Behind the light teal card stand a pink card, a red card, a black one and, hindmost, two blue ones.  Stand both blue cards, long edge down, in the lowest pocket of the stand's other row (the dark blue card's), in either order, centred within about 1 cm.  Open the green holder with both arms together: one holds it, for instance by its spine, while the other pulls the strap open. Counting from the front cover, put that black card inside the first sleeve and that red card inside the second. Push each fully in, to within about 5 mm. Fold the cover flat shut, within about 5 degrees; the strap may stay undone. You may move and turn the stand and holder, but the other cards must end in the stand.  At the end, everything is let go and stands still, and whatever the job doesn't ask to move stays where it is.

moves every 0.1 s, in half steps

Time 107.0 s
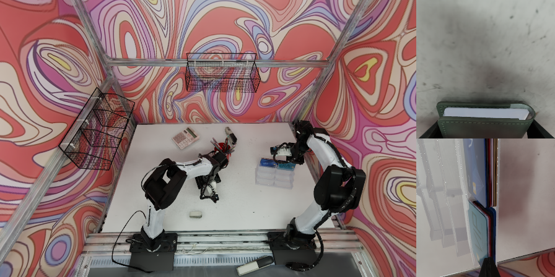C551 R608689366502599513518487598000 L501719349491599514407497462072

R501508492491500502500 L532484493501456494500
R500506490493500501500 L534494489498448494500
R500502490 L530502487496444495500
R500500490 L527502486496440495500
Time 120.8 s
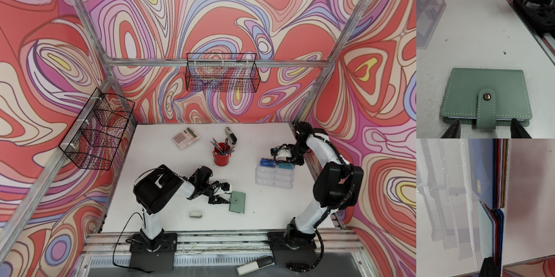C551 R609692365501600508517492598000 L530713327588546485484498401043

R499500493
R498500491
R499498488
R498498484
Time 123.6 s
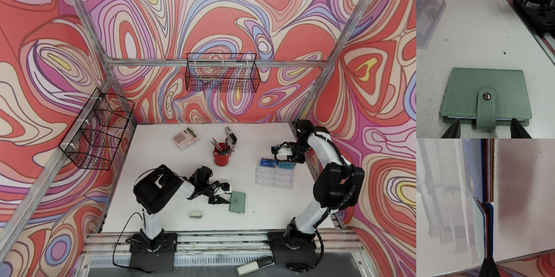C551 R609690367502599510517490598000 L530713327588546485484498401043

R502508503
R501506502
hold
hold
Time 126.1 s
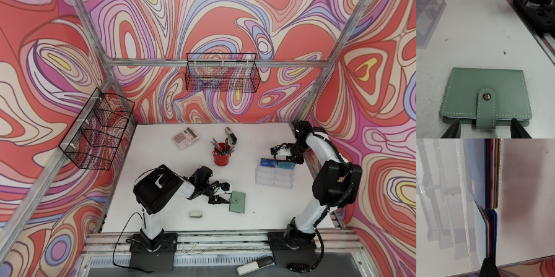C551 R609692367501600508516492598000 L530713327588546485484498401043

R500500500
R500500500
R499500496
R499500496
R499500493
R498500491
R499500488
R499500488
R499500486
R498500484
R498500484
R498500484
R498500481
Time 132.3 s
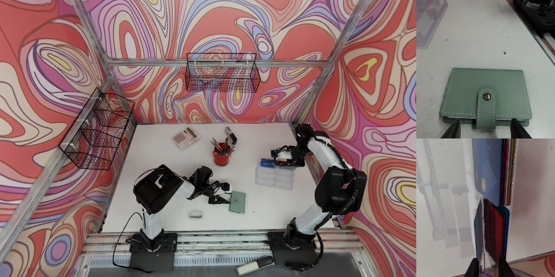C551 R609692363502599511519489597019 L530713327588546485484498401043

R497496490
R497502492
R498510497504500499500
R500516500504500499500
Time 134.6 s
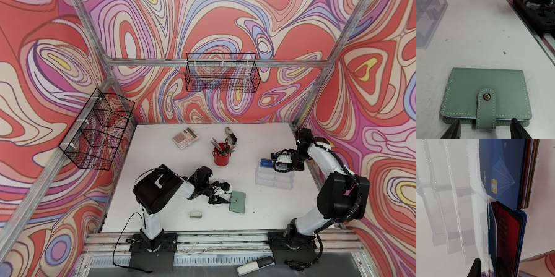C551 R608694361504599516520483597014 L530713327588546485484498401043

R498500501500498500493
R498500501500498500495
R499500498500498500495
R497500500500500500495
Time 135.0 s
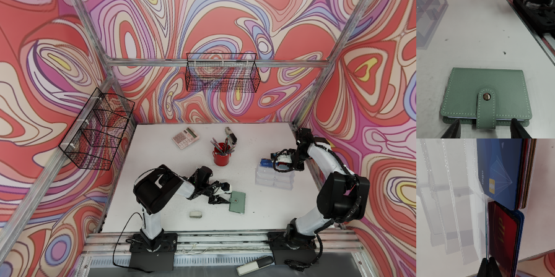C551 R609694361504598517519483597002 L530713327588546485484498401043

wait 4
R499500498498500501506
hold
R499480496
R497460492
R498440491
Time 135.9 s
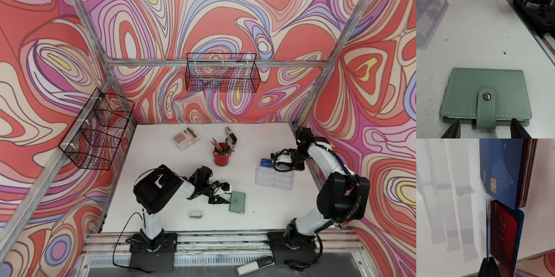C551 R608692360504599516519483597001 L530713327588546485484498401043

R497426492
R498440491
R498458494
R498474494494500502500
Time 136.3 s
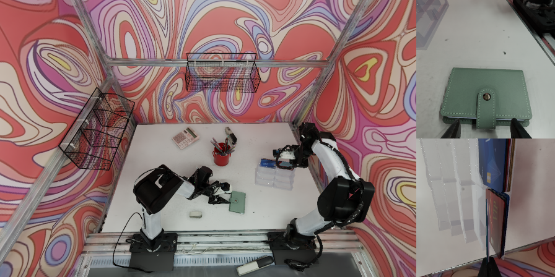C551 R608684359504599517519483597001 L530713327588546485484498401043

R499478498494500502500
R494488479492500503500
R489502460488502504500
R486522450484502505500
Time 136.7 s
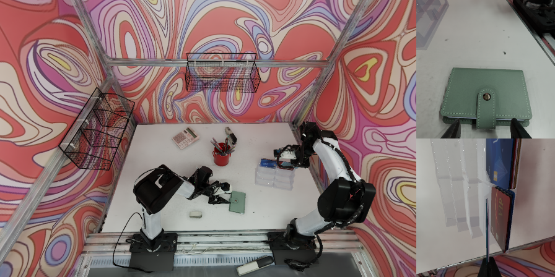C551 R607683357503599514519486597001 L530713327588546485484498401043

R485530448484500505500
R489550466482500504500
R493564485481500505500
R497572500484502505500
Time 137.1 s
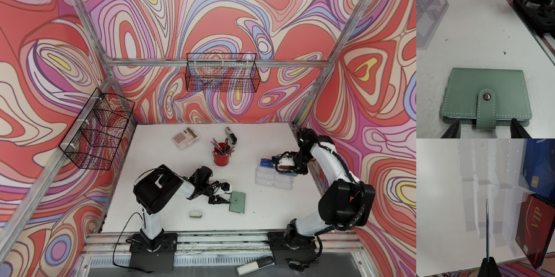C551 R606689350502600505518495598001 L530713327588546485484498401043

R500578510484502505500
R501574512484502505500
R501562512486502505500
R503554510486502505500
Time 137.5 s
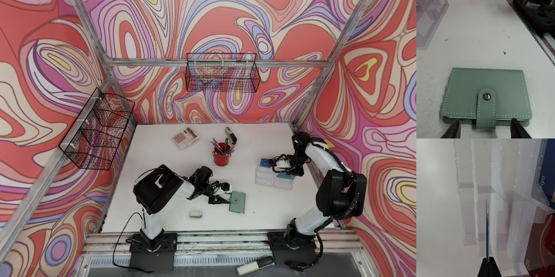C551 R606698352501600498519501598001 L530713327588546485484498401043

R504550505486502505500
R502540503488502504500
R501528502491502505500
R502520499494500505500
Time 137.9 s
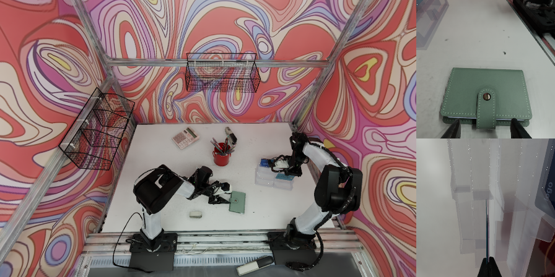C551 R606702352501600496519504598001 L530713327588546485484498401043

R500516497494502505500
R500516497494500505514
R500516497492500503510
R502514496494500502505
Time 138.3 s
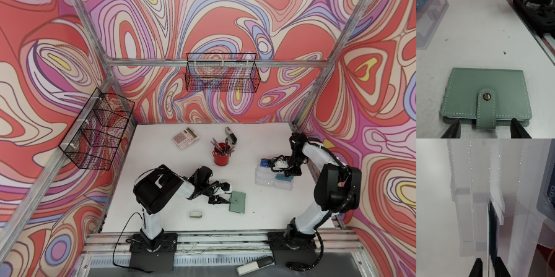C551 R606703353500600495519505598012 L530713327588546485484498401043

R503510498
R502508496
R502508496
R502508496
R502508496
R502508496
R501492494502500499500
R502476496509500498500
R500456487515500496500
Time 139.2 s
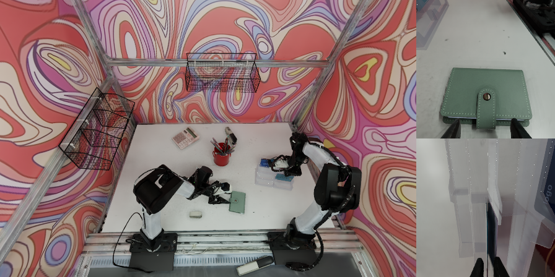C551 R606703353499600495519505598011 L530713327588546485484498401043

R500438480519500495500
R485432471516510495540
R471440462508522497540
R454462450496536498540
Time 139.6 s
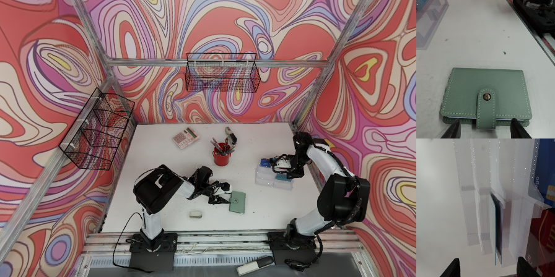C551 R605695350500600502523498597050 L530713327588546485484498401043

R441476444487546500540
R439482444486554501531
R438482447487560500512
R436488451487562500500
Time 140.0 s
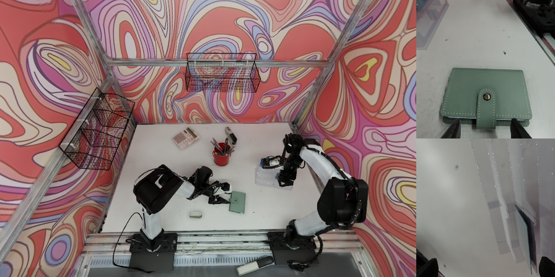C551 R594695343499600493544507589089 L530713327588546485484498401043

R433492453486562498500
R432498459485564497500
R429502461485564497500
R429510467484564495500
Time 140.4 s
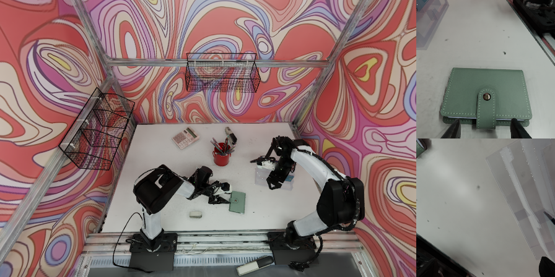C551 R583695338498599487566512574089 L530713327588546485484498401043

R430518468481564495500
R431524473481564495500
R430526476481564495500
R434526483484560492500
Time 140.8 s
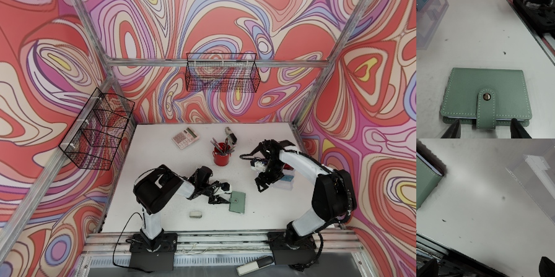C551 R573700334496597476584516552089 L530713327588546485484498401043

R441524493487554493500
R448520498489546493500
R464508503498534497500
R468502507500526497500
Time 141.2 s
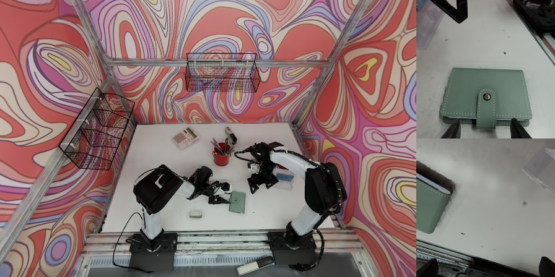C551 R567704333495595469593515533089 L530713327588546485484498401043

R470500511502522499500
R469502509500520497500
R470502511502518499500
R470500511502516499500
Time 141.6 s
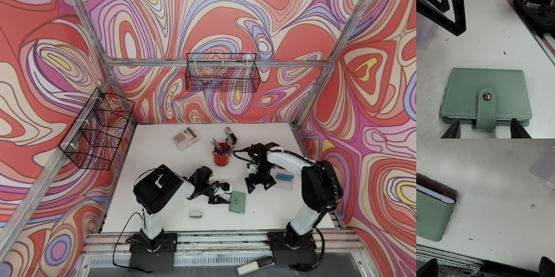C551 R564706333495594467596514524089 L530713327588546485484498401043

R471498512503516500500
R471500512502514499500
R476496511503510500500
R480494510504506502500
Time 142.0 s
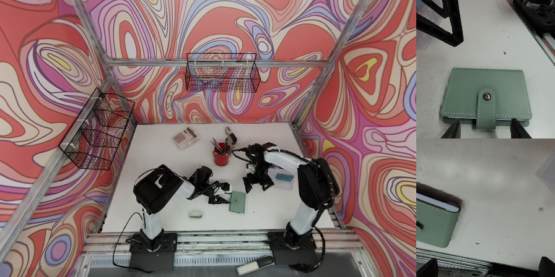C551 R562708333494594466598513518089 L530713327588546485484498401043

R485490509505504504500
R486490508505502504500
R486490508
R487490510
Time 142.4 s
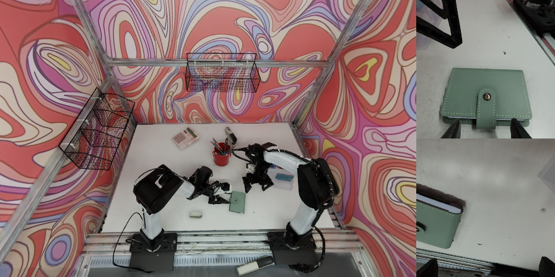C551 R561708333493594466598513516089 L530713327588546485484498401043

R489490509
R492492506
R497494502
R500496500
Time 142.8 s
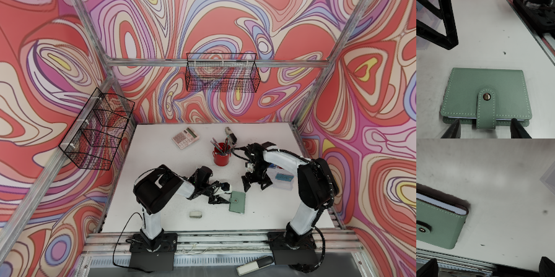C551 R560707334493594467598514516089 L530713327588546485484498401043

hold
hold
hold
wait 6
R480512500494514495500
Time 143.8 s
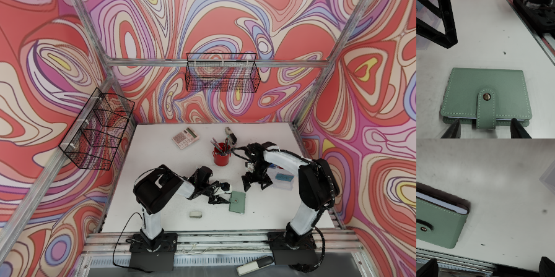C551 R560706334492594468598514517089 L530713327588546485484498401043

R460524503488530491500
R442530507481542489500
R438536508476548486500
R458530505480540488500
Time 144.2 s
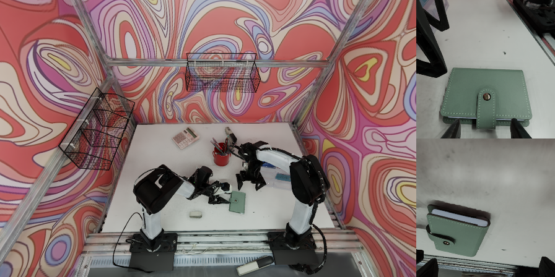C551 R553708335491593465599511502089 L530713327588546485484498401043

R462514504480538488500
R468504502480536488500
R467504503479534486500
R479508493480526488500
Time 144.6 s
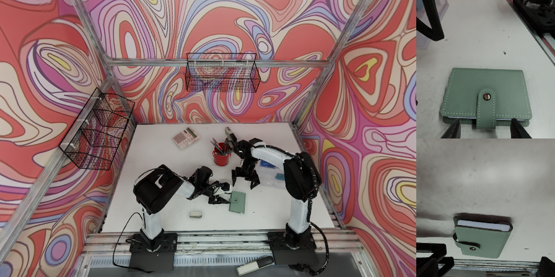C551 R546708339487592463598508484089 L530713327588546485484498401043

R493518485481518489500
R502526483483510491500
R503532485485506491500
R502538486487504493500
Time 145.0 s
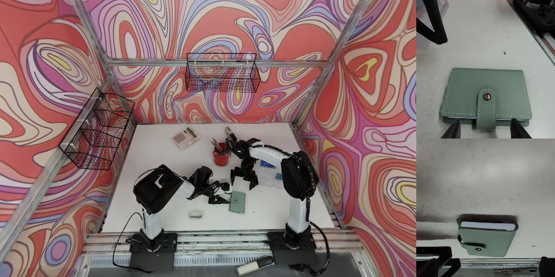C551 R545709339486591460598505479089 L530713327588546485484498401043

R503538488489502493500
R501540489491502495500
R503536488489502493500
R505534486489502493500
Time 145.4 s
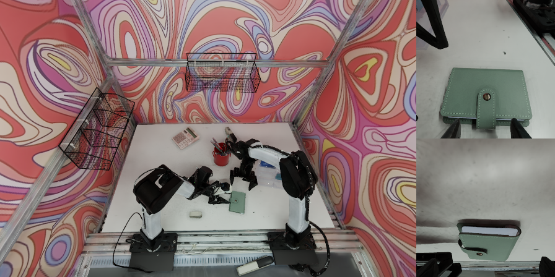C551 R544710339486591460597505478089 L530713327588546485484498401043

R505530486489502493500
R507526487491502495500
R507526487491500495500
R507526487488500494500
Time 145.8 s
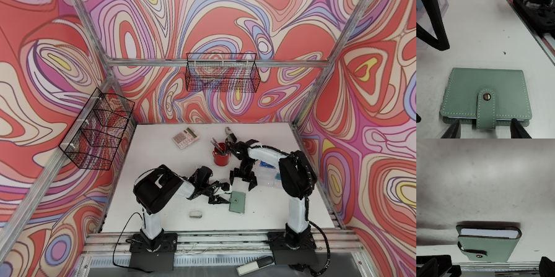C551 R544712338487590459597504478089 L530713327588546485484498401043

R506522488491500495500
R504514492493500498500
R504504495
hold
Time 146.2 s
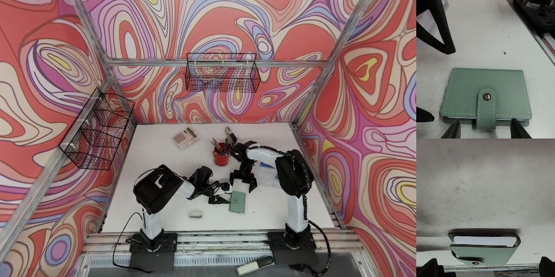C551 R545714337488589456597502478089 L530713327588546485484498401043

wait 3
R499500498
R495502496
R491504495
R488506494
R491504495
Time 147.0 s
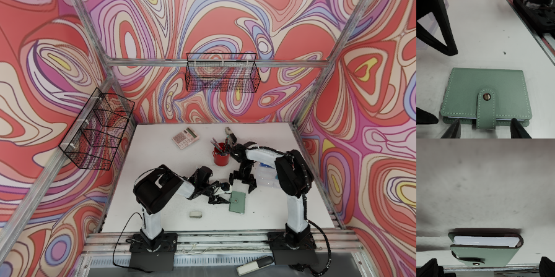C551 R544714336488589456598502478089 L530713327588546485484498401043

R493504498
R496510498
R497520500
R497526500
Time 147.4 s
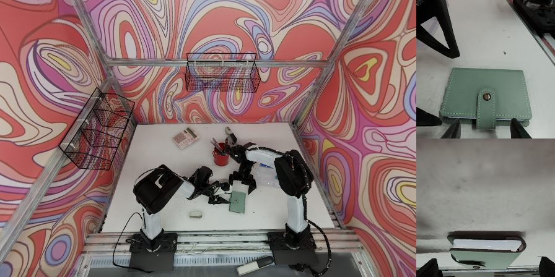C551 R544716336488589456598502478089 L530713327588546485484498401043

R496530501
R494522502 L520504497500498503494
R495514504 L536508497498496504494
R495506504 L539510498499496506500
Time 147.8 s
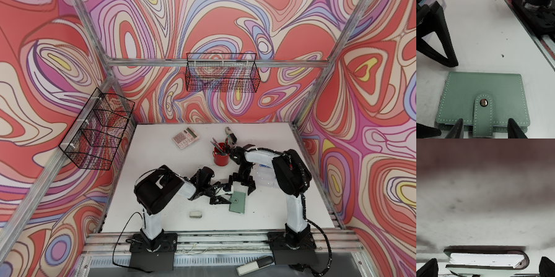C551 R544719336488589456598502478089 L532713326587546485484498401037

R496504501502502499493 L536516505501494504500
R497504500502502499493 L531524507501492504500
R497504500500500497486 L523522507500494503500
R497502500500500500486 L519522508
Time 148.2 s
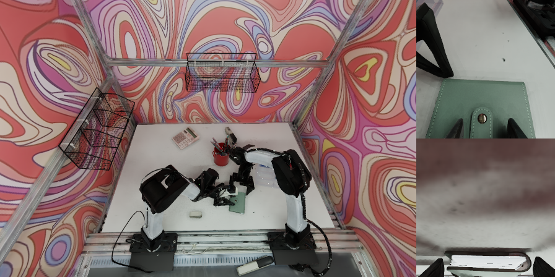C551 R544719336488589456597502478075 L536715325587547485484497401037

R498502501500500500488 L513518510
R500500503500500500495 L510516510
L508512507
L508510507501496502493
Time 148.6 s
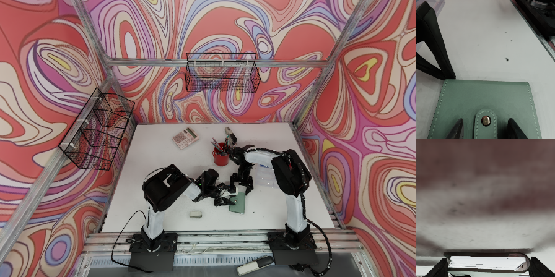C551 R544719336488589456597502478071 L537716326587547485485497401036

R500500503500500500506 L506510505501496502493
L506510505501496502486
L505510504501498502486
L505510504501498502486
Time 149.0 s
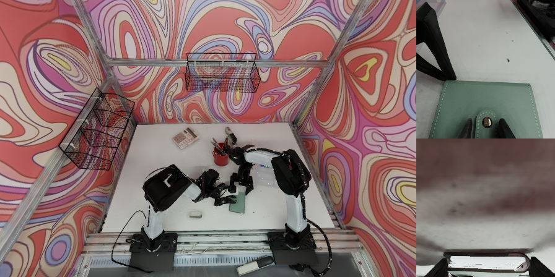C551 R544719336488589456597502478071 L537716326587547486485497401022

L502508503500498503489
L502508503500498503493
L502508503500498503493
L501508504500498503493
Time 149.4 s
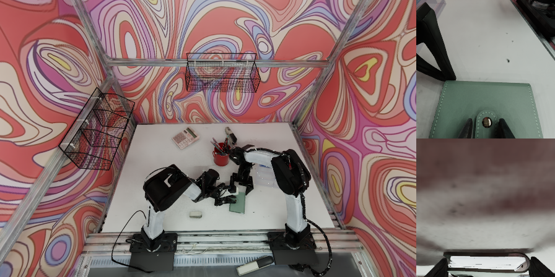C551 R544719336489589456598501478071 L538716326587546486485497401021

L501508504
L501508504
L501508504
L501506504499498496490
L501504504497498487490
L498502504496498478490
R496500501 L495500504493496475490
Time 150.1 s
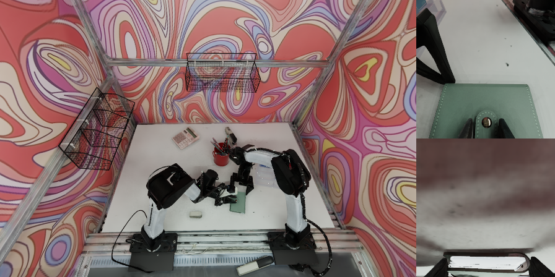C551 R544719336490589456598501479071 L538716326591539484484498401021

R496500501 L495498504492494473490
R496500501 L495496504489494473490
R494500499 L494494505490494480490
R494500499 L492492506489494489490
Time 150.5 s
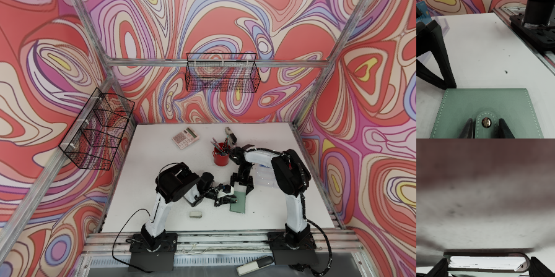C551 R544719336490589456598501479071 L538716326595527484483499401021

R494500499 L491490507489494493490
R494500499 L488488507491494495490
R494500499 L490490503494496495490
R496500501 L490490503496496498490
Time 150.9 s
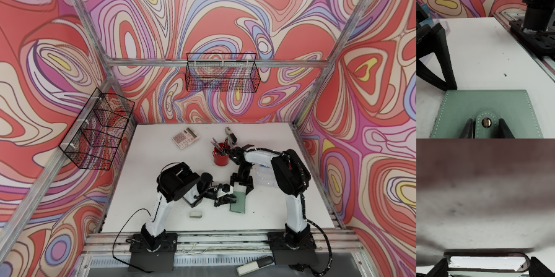C551 R544719336489589456598501479071 L538715326596524483484496401020

L491492505
L491494505
L491494505
L491494505
L494494505
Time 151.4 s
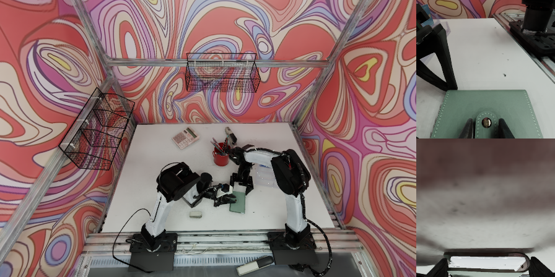C551 R543719336489589455598502479071 L537715326596524483484496401020

L495496504
L496496505
L496496505
L499496506
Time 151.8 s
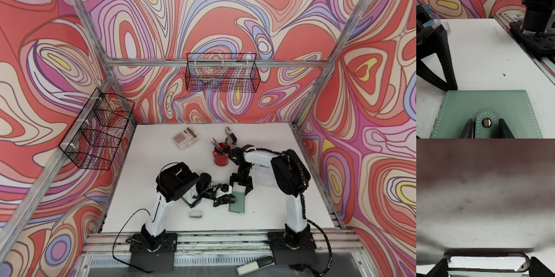C551 R543719335488589456598502479071 L537714326596524484484495401020

L501498504
L501498504
L502498503
L502498503
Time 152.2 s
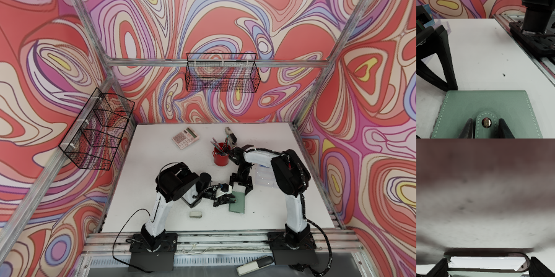C551 R543719335488589456598503479071 L536714326596524484485495401020

hold
hold
L502498503
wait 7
R503500500502500499490
hold
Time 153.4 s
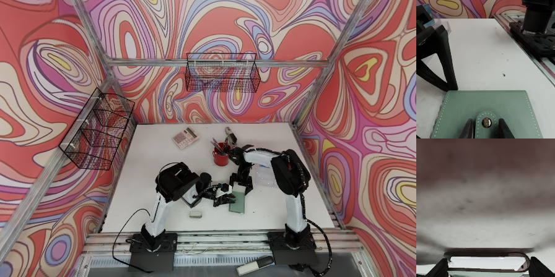C551 R543719335488589456598502479071 L536714326596524484485495401020

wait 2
R504500499
R504500499 L498498504500498497490
R504500499 L495498504501498494490
R504500499 L495496504499498493490
R504500499 L492496503501498492490
R504500499 L491496505501500492490
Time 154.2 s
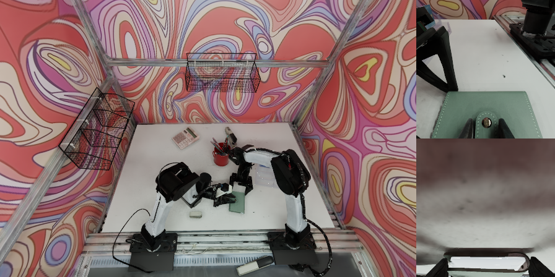C551 R543719335488589456598502479071 L537714326596523484485494401020

R503500498 L488496504501500489490
R503500498 L488496504501500489490
R504500499 L486494505501500489490
R503500498 L488496504503500490490
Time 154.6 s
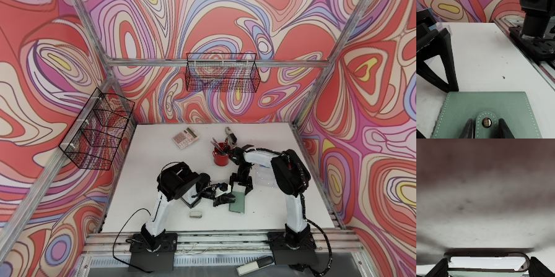C551 R543719336488589456598502478071 L536713326597520484485493401020

R503500498 L488496504502500493490
R504500499 L490496503504500492490
R503500498 L490498503504500495490
R503500498 L490498503505500494490
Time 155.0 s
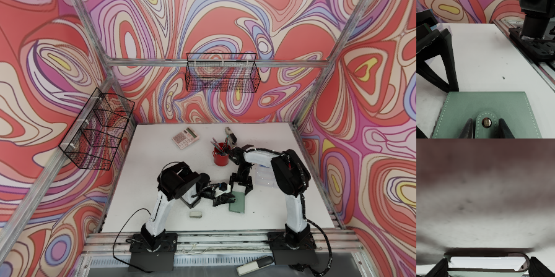C551 R543719336488589456598502478071 L536713326597520483485492401020

R504500499 L490498503505500494490
R504500499 L492498503505500494490
R506500498 L496498501505500496490
R504500499 L498496501
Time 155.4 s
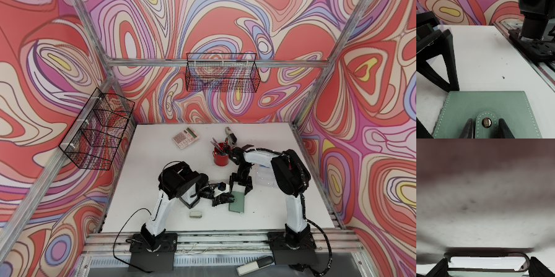C551 R542719336487589456597503478071 L535713326597518483485493401020

R506500498
R506500498
R508500497
R508502497500498497504 L500502500504500499504
R508500497 L500504500
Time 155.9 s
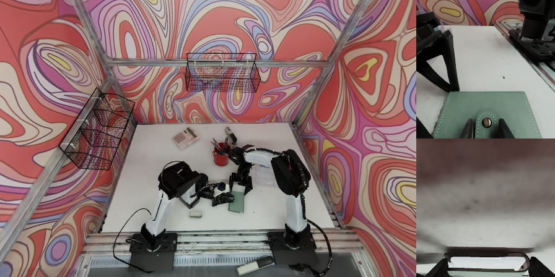C551 R542719336487589456597504478071 L535713326597518484485493401021

R508502497 L500504500504500499524
R509502498 L502504499502500499524
R509500495500492497500 L502506493498504501516
R508500494500486500500 L503516478491510505500
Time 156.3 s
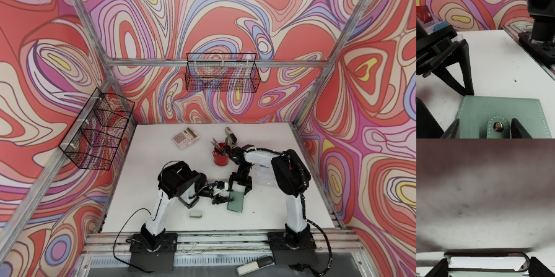C551 R542719336486589457596501471071 L534711330598515490490500400044

R509500493501484502500 L503520475488512507500
R508500494501484502500 L502520476488510507500
R508500494500484503500 L496522478492510522500
R508500494501486502500 L488522479495510536500
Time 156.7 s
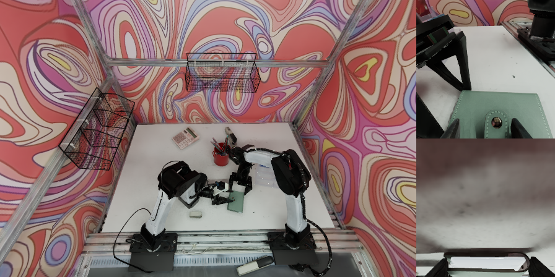C551 R542719336486589457596502473071 L534714329597520489489497401044

R508500494500488500514 L483514485502510544500
R508500494500490500513 L480506490507510548500
R509490508508488501509 L475522491505508555500
R503480523517488502500 L468538485499506561500
